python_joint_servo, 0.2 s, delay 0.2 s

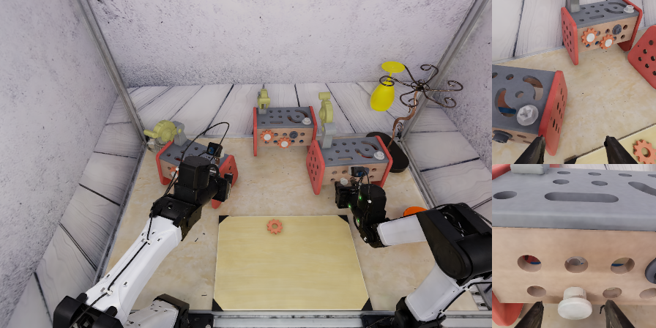R joints 14 99 29 50 8 3, 425 -226 90, 94 8 -33, 8 -100 0, 51. L joints -19 65 51 -17 -1 0, 350 186 239, 82 -28 -50, -32 -95 0, 50. Camera -125 94 848, 65 2 -76, 1 -100 -2
right.servo_j([0.247, 1.733, 0.510, 0.867, 0.133, 0.057])
right.gripper.move(0.051)
left.servo_j([-0.324, 1.137, 0.891, -0.305, -0.009, -0.008])
left.gripper.move(0.050)

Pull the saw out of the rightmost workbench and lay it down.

right.servo_j([0.247, 1.733, 0.510, 0.867, 0.141, 0.057])
right.gripper.move(0.010)
